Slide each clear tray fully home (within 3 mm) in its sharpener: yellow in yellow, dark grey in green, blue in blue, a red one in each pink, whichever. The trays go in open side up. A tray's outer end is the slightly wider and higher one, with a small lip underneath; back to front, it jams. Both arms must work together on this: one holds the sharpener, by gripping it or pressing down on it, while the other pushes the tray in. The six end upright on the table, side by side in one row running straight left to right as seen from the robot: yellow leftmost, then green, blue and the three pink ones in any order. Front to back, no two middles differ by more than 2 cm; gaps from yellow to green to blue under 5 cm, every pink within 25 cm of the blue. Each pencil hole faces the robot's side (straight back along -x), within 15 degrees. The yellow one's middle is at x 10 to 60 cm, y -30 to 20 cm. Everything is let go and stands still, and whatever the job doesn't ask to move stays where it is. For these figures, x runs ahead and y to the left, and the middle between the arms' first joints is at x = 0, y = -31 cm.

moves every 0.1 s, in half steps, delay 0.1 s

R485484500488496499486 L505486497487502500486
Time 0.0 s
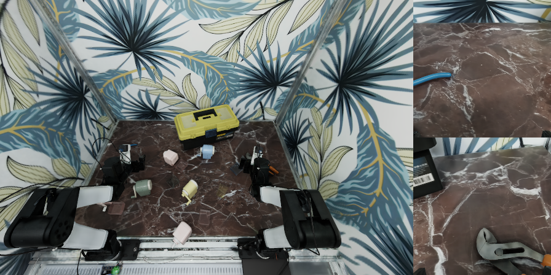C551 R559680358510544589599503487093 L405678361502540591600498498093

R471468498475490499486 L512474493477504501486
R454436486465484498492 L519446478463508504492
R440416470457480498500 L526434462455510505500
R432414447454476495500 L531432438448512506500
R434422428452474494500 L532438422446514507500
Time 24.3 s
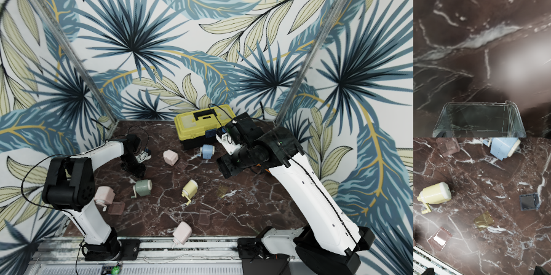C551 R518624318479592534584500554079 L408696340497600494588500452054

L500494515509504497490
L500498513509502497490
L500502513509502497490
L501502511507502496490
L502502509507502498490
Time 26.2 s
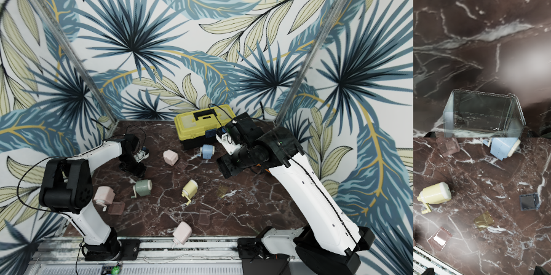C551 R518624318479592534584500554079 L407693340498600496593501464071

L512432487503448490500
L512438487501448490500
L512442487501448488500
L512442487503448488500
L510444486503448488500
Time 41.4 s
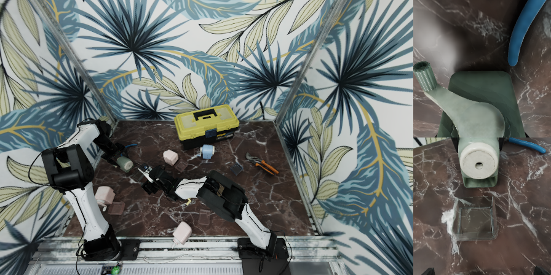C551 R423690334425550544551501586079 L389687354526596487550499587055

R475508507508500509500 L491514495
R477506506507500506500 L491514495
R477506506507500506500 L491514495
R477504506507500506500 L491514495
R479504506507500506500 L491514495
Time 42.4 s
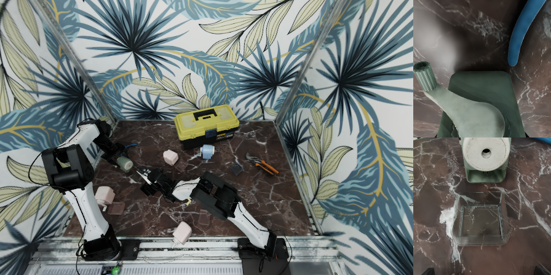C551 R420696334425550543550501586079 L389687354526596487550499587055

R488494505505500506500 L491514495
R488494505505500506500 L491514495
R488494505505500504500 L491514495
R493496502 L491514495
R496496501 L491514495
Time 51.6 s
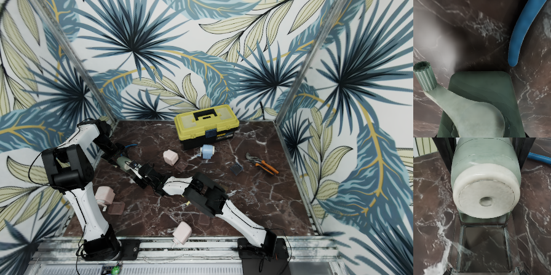C551 R406696343423545545551500586048 L388687354526596487550499587055

L491514495
L491514495
R494496505 L491514495
R489494507 L491514495
R485494510 L491514495
R480496513 L491514495
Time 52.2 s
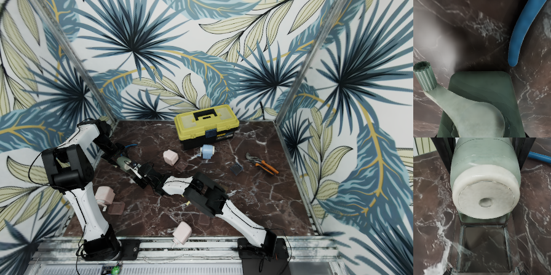C551 R406696343424546545551500586048 L388687354526596487550499587055

R475500515503500505490 L491514495
R468504518504500507490 L491514495
R465506519505500510490 L491514495
R467510519505500510490 L491514495
R468510518505498510490 L491514495
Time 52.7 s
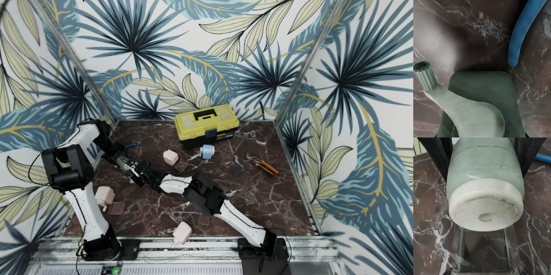C551 R403696345425549545551500586048 L388687354526596487550499587055

R470510518506498508490 L491514495
R470510518504498507490 L491514495
R470508516504498507490 L491514495
R470508516504498507490 L491514495
R470508516504498507490 L492514493
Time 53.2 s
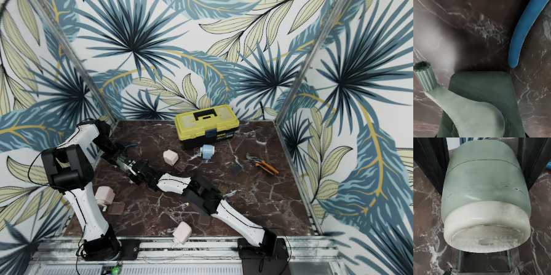C551 R399696347425548545551500586048 L388687354526596487549498587055

R470508516503498509490 L494514492
R472508517503500509490 L501514490
R475508513503500509490 L505514489494504498490
R475508515503500509490 L508514486492506498490
R475508515503500509490 L511514484493506496490
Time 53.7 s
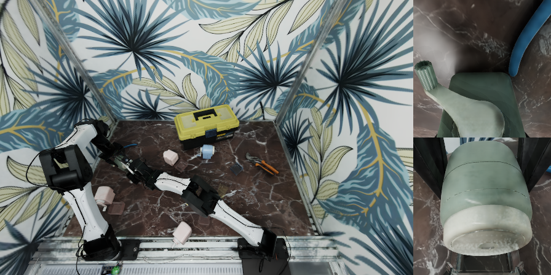C551 R396696349425549545551499586048 L385687355523597490547498588055

R476508516503498509490 L513514483492506493490
R482508511503498509490 L518514480490506493490
R486508511503498511490 L521514479490506491490
R487508509503498511490 L523514478490506491490
R487508509505498512490 L523514478488506490490
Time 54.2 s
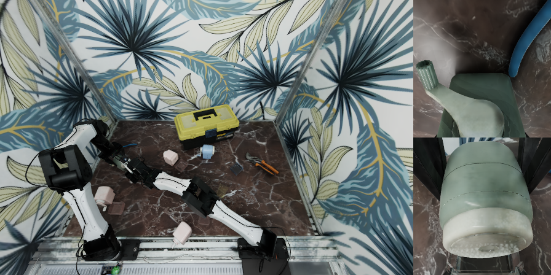C551 R394696350425549545551499586048 L384687356521597491547498588055

R487508509505500512490 L523514478488506490490
R489508509503500509490 L523514478488506490490
R489508509503500509490 L523514478488506490490
R491508508503500509490 L523514478488506490490
R494508507502500509490 L523514478488506490490
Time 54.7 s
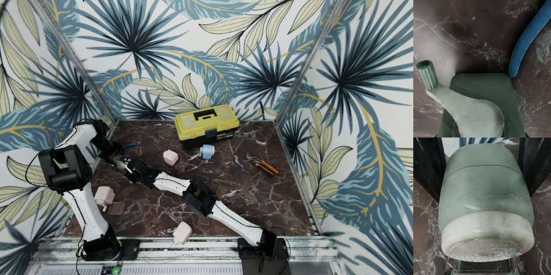C551 R393696350425547546551499586048 L383687356521597491548498588055

R494506507502500507490 L523514478488504490490
R498508506 L523514478488504490490
R499506502 L523514478488504490490
R500506500 L523514478488504490490
R501506498 L523514478488504490490
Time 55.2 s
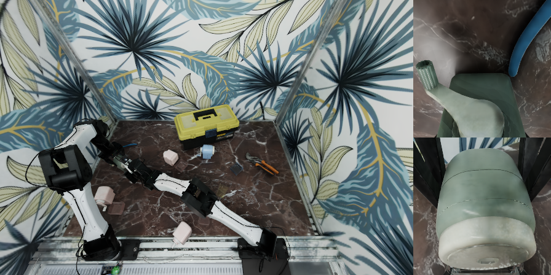C551 R392697351423544547552500586048 L384687356521597491548498588055

R502506499 L523514478488504490490
R501506498 L523514478488504490490
R502506499 L523514478488504490490
R501504498 L523514478488504490490
R501506498 L523514478488504490490
R501504498 L523514478488504490490
R501504498 L523514478488504490490
R501506498 L523514478488504490490
R501504498 L523514478488504490490
R502504499 L523514478488504490490
R502504501 L523514478488504490490
R504506499 L523514478488504490490
R506508495 L523514478488504490490
R505510497 L523514478488504490490
R505508497 L523514478488504490490
R502508501 L523514478488504490490
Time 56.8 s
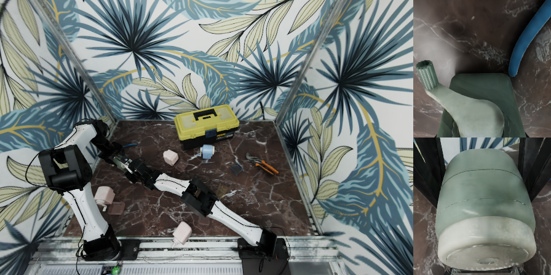C551 R392697351423543546551500586048 L384687356521597491548498588055

R495508503 L523514478488504490490
R490508505 L523514478488504490490
R487506509 L523514478488504490490
R489506509 L523514478488504490490
R497508503 L523514478488504490490
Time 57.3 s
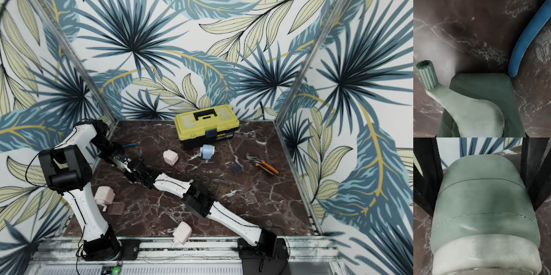C551 R390697352422542546551500586048 L383687356520598492548498588055

R502510501 L528514477487504488490
R504508499 L531514474488502486490
R504508501 L530514476488502486490
R504508501 L531514474488502486490
R504508501 L530514476486502485490
R504508501 L531514474486502485490
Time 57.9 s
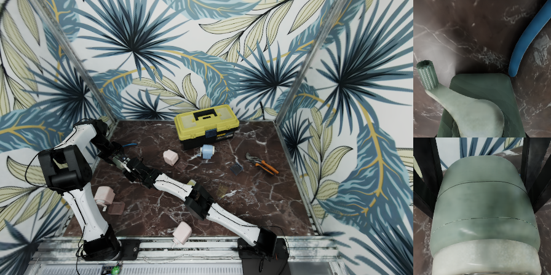C551 R389697352422543546551500586048 L383687356519598492548498587055

R504508501 L530514476486502485490
R504508501 L530514476488502486490
R502508501 L528514475488502486490
R502508501 L528514475488502486490
R502508501 L528514475488502486490
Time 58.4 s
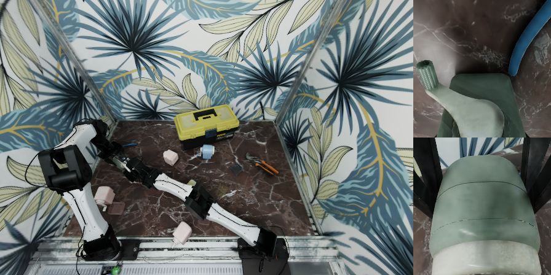C551 R389697352423544546551500586048 L383687356519598492548498587055

R502508501 L528514475488502486490
R500508500 L528514475488502486490
R500508500 L528514475488502486490
R501506498 L528514475488502486490
R500506500 L528514475488502486490
R500506500 L528514475488502486490
R500506500 L528514475488502486490
R500506500 L528514475488502486490
R500506500 L528514475488502486490
R500506500 L528514475488502486490
R501506498 L528514475488502486490
R500506500 L528514475488502486490
R500504500 L528514475488502486490
R500504500 L528514475488502486490
R501506498 L528514475488502486490
R500504500 L528514475488502486490
R500504500 L528514475488502486490
R500504500 L528514475488502486490
R500504500 L528514475488502486490
R500504500500500500525 L528514475488502486490
R500504500500500500525 L528514475488502486490
R500504500500500500522 L528514475488502486490
R499492502 L528514477487502488490
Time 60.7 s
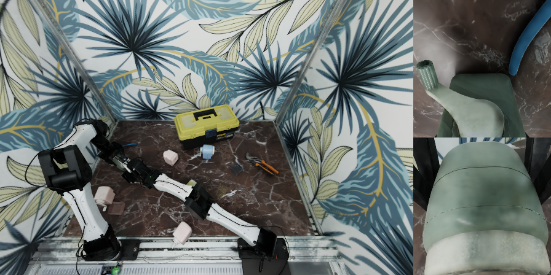C551 R390699352423544546551500586071 L383687356520598492548498587055

R500490500 L525514478487504488490
R500490500 L525514478489502488490
R500490500 L523514478489502488490
R500490500 L523514480488502490490
R500490500 L523514480488502490490
R500490500 L523514480488502490490
R500492500 L523514480488502490490
R500490500 L523514480488502490490
R499492502 L523514480488502490490
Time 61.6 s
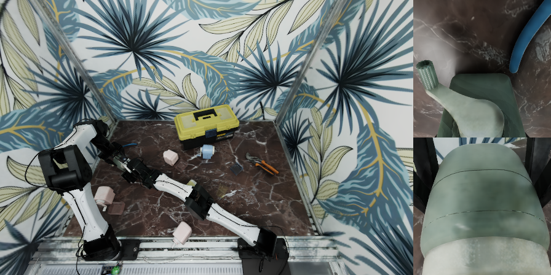C551 R390698352423544546551500586072 L383687356520598492549497587055

L523514480488502490490
R500510500 L523514480488502490490
R502516499 L523514480488502490490
R502512499 L523514480488502490490
R502510499 L523514480488502490490
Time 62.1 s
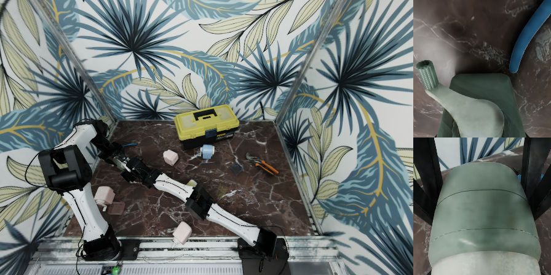C551 R389697352422543546551500586072 L383687356520598492549497587055

L523514480488502490490
R498492499 L523514480488502490490
R499490502 L523514480488502490490
R499492502 L523514480488502490490
R499492502 L523514480488502490490
R498492499 L523514480488502490490
R498492499 L523514480488502490490
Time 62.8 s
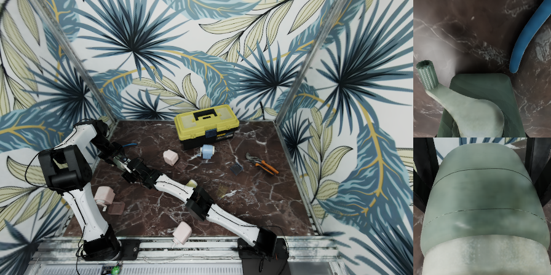C551 R390699352423544546551500586072 L384687356520598492549497587055

R500492500 L523514480488502490490
R502492501 L523514480488502490490
R500492500 L523514480488502490490
R500492500 L523514480488502490490
R500492500 L523514480488502490490
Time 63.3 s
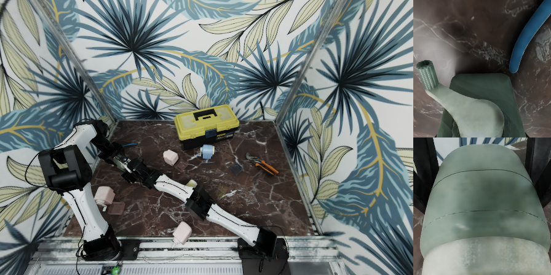C551 R390699352423544546551500586072 L384687356520598492549497587055

R500494500 L523514480488502490490
R500492500 L523514480488502490490
R505492497 L523514480488502490490
R502496499 L523514480488502490490
R503522497 L523514480488502490490
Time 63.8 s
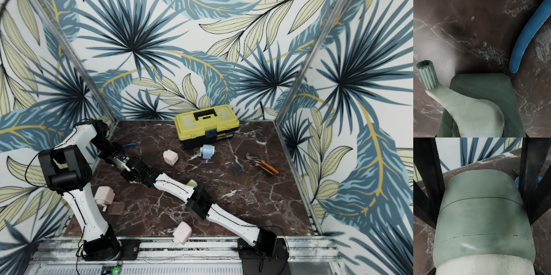C551 R389693352422542546551500586072 L384687356520598492549497587055

R506556495496500493500 L523514480488502490490
R506562495495500490500 L523514480488502490490
R505556497496500493500 L523514480488502490490
R503552497497500495500 L523514480488502490490
R502538499 L523514480488502490490
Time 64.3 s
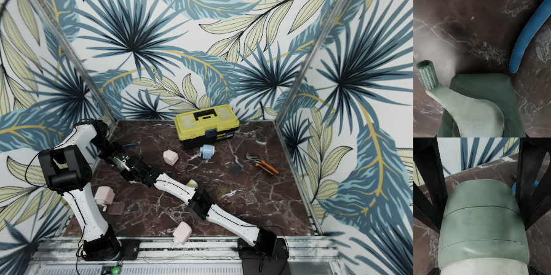C551 R390694352422543546551500586072 L384687356520598492549497587055

R501524498 L523514480488502490490
R498496501 L523514480488502490490
R498490501 L523514480488502490490
R499490502 L523514480488502490490
R499490502 L523514480488502490490
R499490502 L523514480488502490490
R498490501 L523514480488502490490
R498490501 L523514480488502490490
R498490501 L523514480488502490490
R499492502 L523514480488502490490
R499492502 L523514480488502490490
R498490501 L523514480488502490490
R498490499 L523514480488502490490
R498492499 L523514480488502490490
